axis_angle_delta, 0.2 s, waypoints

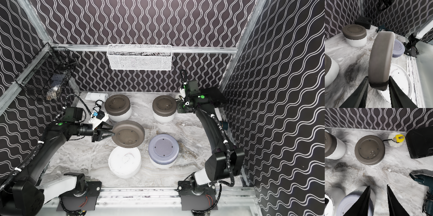R 357 -229 248, 53 14 -84, 16 -98 -7, 34. L 225 142 222, 20 -86 -46, -93 -32 19, 40. Camera -153 -94 885, 62 -3 -78, -1 -100 3

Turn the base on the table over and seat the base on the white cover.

right position: -1.3 -1.4 -0.5; rotation: -0.94 0.32 -0.11 3.8; gripper: 3.4
left position: -6.0 1.0 -1.8; rotation: -0.18 0.93 0.31 33.0; gripper: 2.7
